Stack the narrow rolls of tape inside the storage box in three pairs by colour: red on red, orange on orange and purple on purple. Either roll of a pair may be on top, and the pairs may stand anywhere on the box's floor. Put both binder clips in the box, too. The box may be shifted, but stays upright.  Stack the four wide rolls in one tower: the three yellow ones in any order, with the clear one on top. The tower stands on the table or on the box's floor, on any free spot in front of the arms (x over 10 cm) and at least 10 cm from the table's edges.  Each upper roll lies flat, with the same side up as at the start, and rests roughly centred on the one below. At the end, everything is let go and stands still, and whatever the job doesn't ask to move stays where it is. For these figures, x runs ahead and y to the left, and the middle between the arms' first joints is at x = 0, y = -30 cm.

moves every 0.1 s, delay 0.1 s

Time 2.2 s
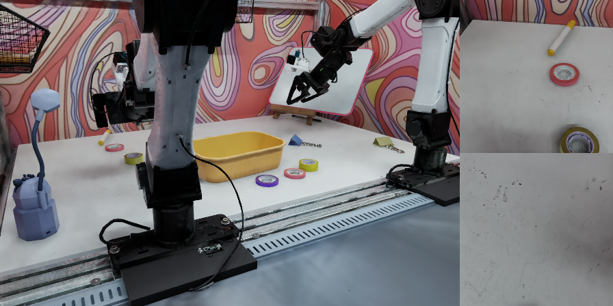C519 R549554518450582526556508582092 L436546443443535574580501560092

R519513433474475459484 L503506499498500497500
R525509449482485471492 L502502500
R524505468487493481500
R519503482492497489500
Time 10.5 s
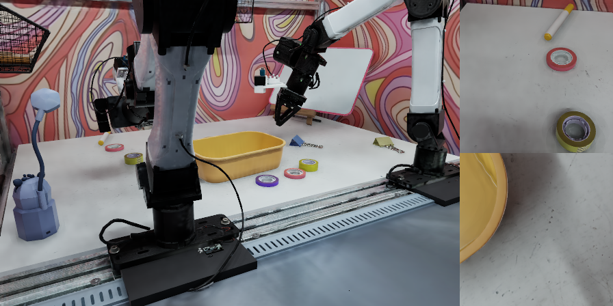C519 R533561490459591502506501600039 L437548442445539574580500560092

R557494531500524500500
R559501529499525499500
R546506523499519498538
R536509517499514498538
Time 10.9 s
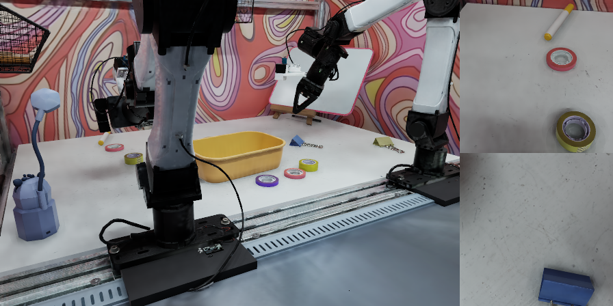C519 R548555501457589514530499595048 L437548442445539574580500560092

R521510509499508498520
R513509504499504498500
R508508501499502498500
R507507501499502498500
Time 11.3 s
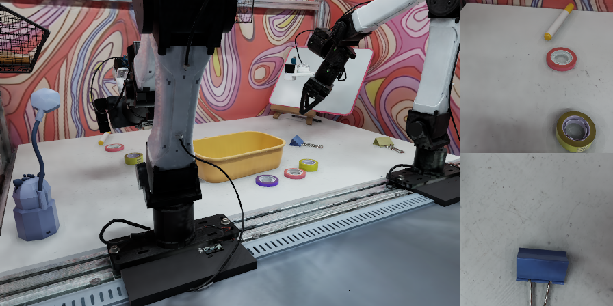C519 R554556504458589517537500593076 L437548442445539574580500560092

R507507500499502498500
R507507500499502498500
R507507500
R505505501
R503502501
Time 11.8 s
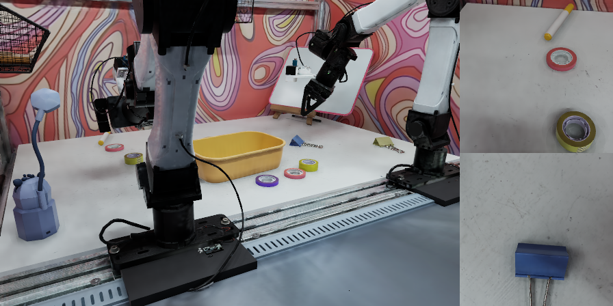C519 R555557504459590517538501592076 L437548442445539574580500560092

hold
hold
hold
hold
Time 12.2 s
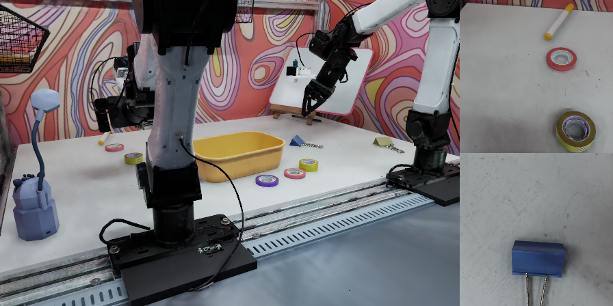C519 R556558504460590517539500592076 L437548442445539574580500560092

R492505506501501500500
R484510513501503500500
R479530513499504499500
R477549511497504498500
R480552507498503499500
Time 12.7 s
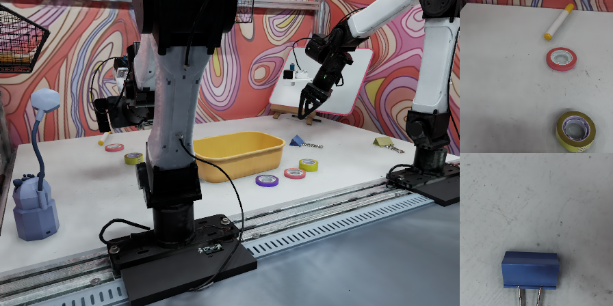C519 R553562507461590518542500591076 L437548442445539574580500560092

R485550505
R490536504502501502500
R491527504504500503500
R493516503504500504500
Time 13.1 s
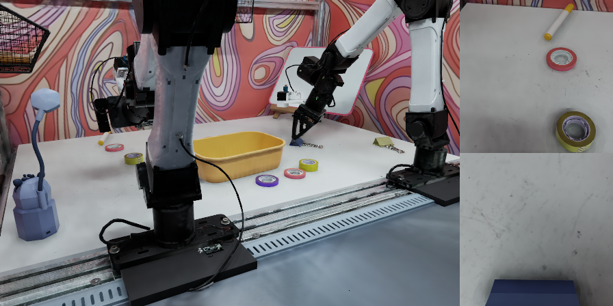C519 R551577507463591517544501590076 L437548442445539574580500560092

R494511503504500505500
R494507503502500504500
R495505502
R494502501
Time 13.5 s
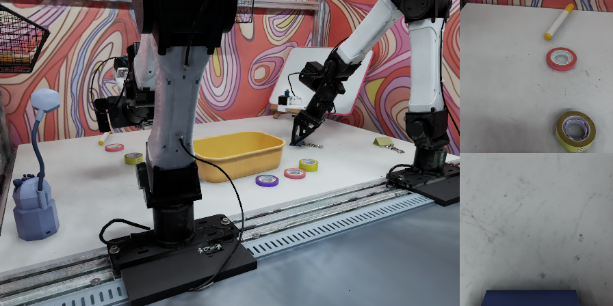C519 R551580507460589521545499589076 L437548442445539574580500560092

R495503499
R495504498
R496504498
R497504498
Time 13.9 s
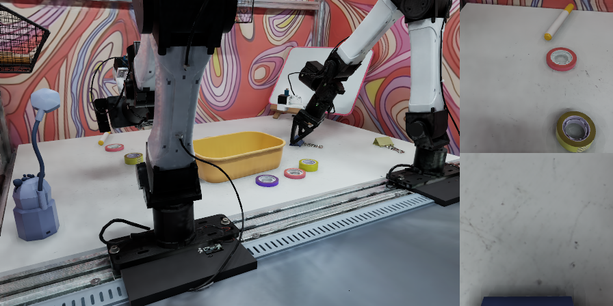C519 R550580508459589522545499589076 L437548442445539574580500560092

R498504499
R498502499
hold
hold
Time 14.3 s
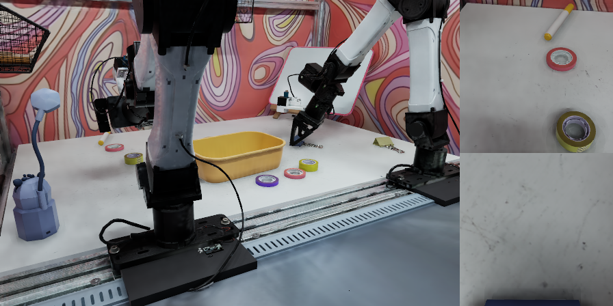C519 R550581507459589520545501589076 L437548442445539574580500560092

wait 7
R499502502502500500500
R500506503
R503510499
R506515494
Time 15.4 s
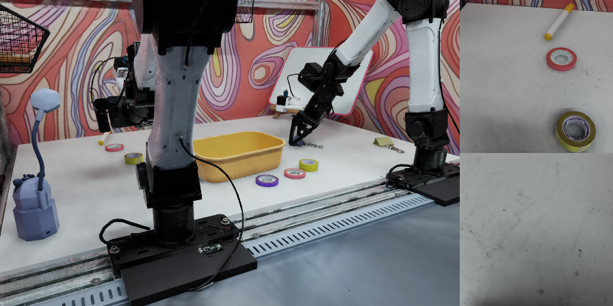C519 R549581508458588521545500589076 L437548442445539574580500560092

R507513493
R506510494
R507509494499500497500
R507509494499500496500
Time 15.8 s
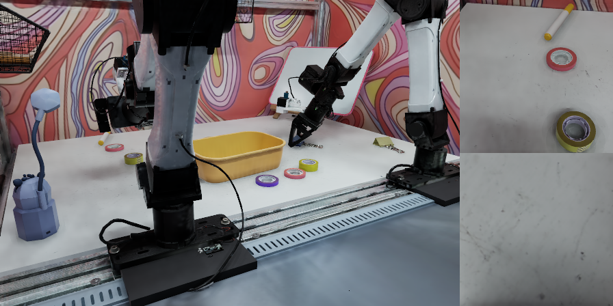C519 R549582508457587522545499589076 L437548442445539574580500560092

R507509494499500496500
R507509493499500496500
R507509493498500496500
R508509493498500496500
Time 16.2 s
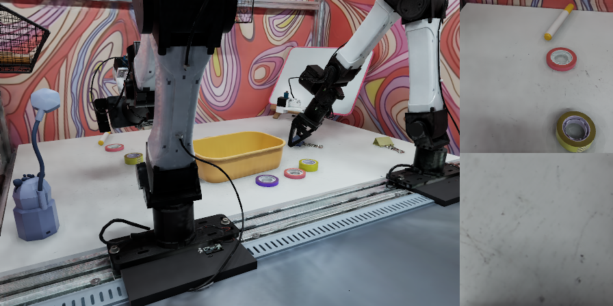C519 R548582508456587523545499589076 L437548442445539574580500560092

R508509493498500496500
R508509493498500496465
R508509492497500495465
R509508494498501495481
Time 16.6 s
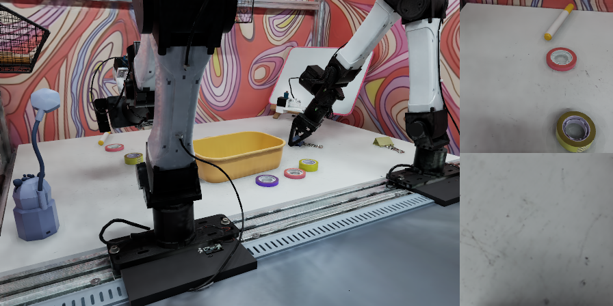C519 R548582508455586523544500590055 L437548442445539574580500560092

R510508495498501495493
R509508495498501495493
R510508494498501495493
R507489497498501495490
R504470500497500495490
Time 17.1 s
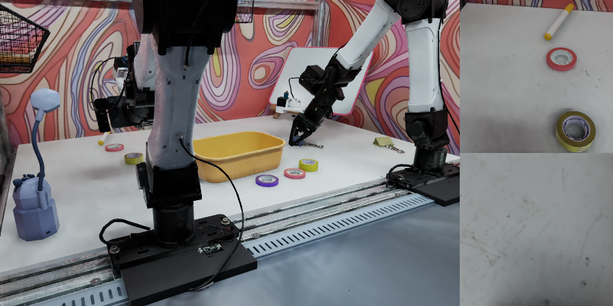C519 R548582508455586523544500590050 L437548442445539574580500560092

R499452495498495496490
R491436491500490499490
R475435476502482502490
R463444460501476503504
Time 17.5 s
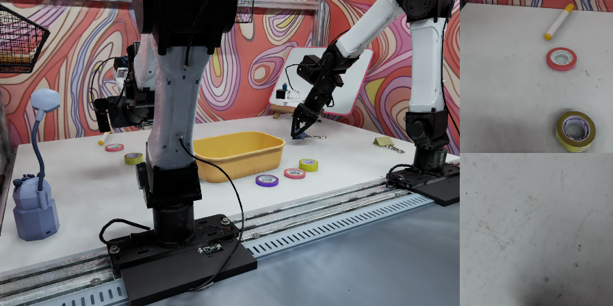C519 R548573507460589519541499591044 L437548442445539574580500560092

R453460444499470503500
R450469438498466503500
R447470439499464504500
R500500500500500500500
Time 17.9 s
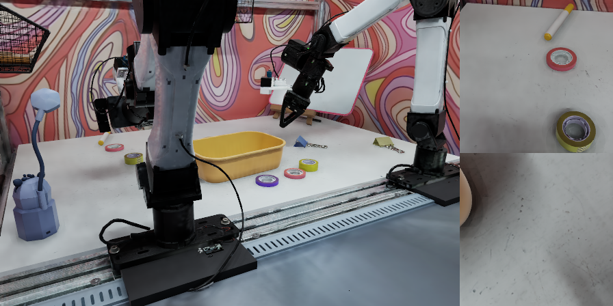C519 R534563490456590506512499599041 L437548442445539574580500560092

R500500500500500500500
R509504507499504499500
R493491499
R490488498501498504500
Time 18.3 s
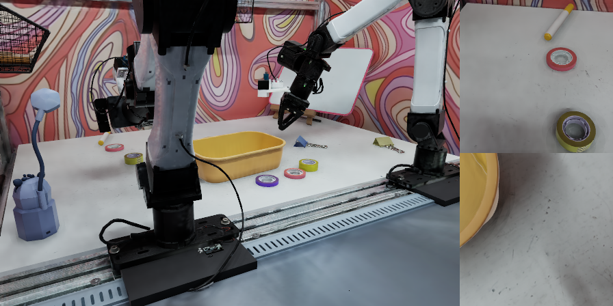C519 R534565488458591504508500600041 L437548442445539574580500560092

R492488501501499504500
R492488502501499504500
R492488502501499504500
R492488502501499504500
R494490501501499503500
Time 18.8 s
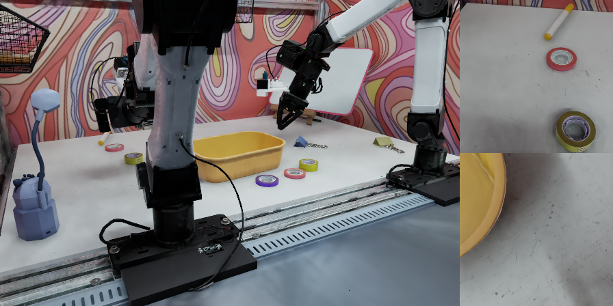C519 R533564488458590504508499600041 L437548442445539574580500560092

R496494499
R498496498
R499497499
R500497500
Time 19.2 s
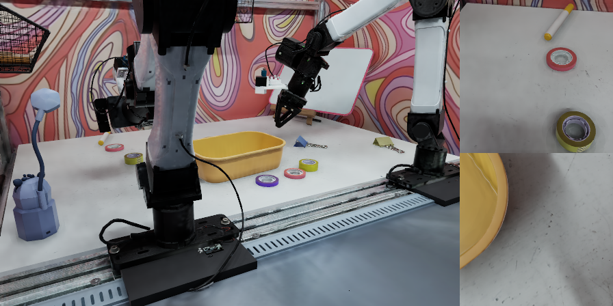C519 R532563488456590504507499600041 L437548442445539574580500560092

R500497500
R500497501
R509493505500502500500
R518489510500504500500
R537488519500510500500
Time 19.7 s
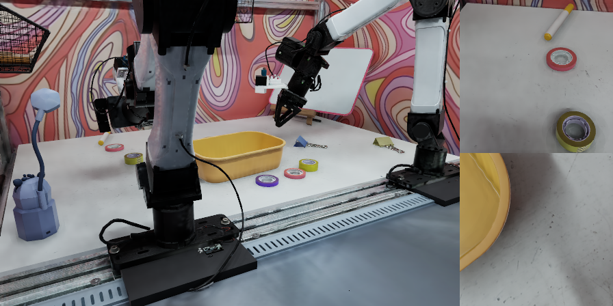C519 R532562488456590503507500600041 L437548442445539574580500560092

R553490527499516499500
R562496528498518498500
R565505524497518496500
R552511515496513496535
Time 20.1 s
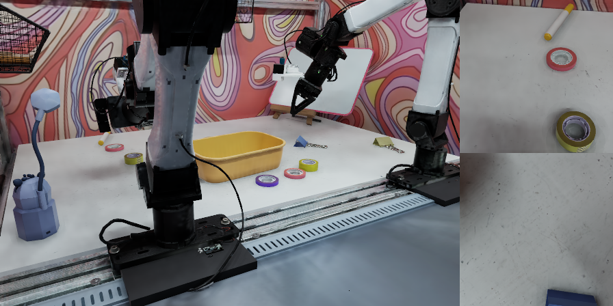C519 R547555498455588513524498597041 L437548442445539574580500560092

R540512509496508496535
R523511501497503497518
R513509497497500498500
R508509495
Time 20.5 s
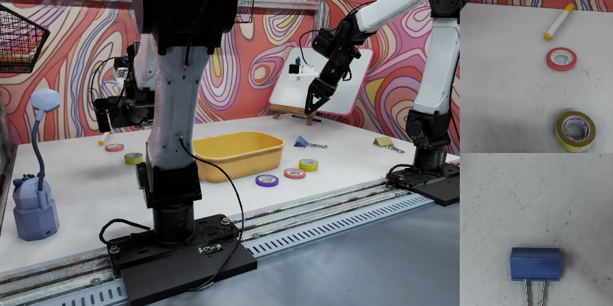C519 R557556503458590516534499594076 L437548442445539574580500560092

R507508495
R507508496
R507508497
R506507497
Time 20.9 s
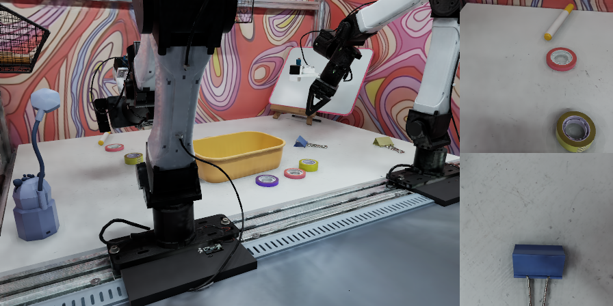C519 R558557502459590515533500594076 L437548442445539574580500560092

R503504498
R501502499
hold
hold
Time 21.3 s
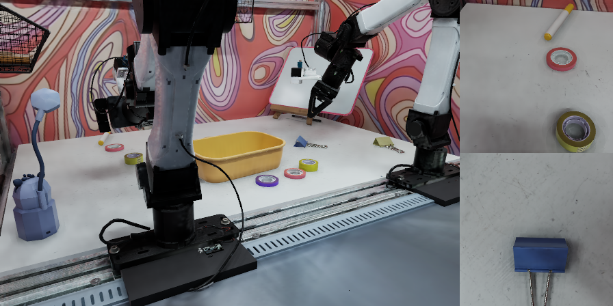C519 R559558502459590514533501594076 L437548442445539574580500560092

R491504508502501501500
R482508517503501502500
R476528518502502501500
R473546518500502499500
R477551513
R483549510
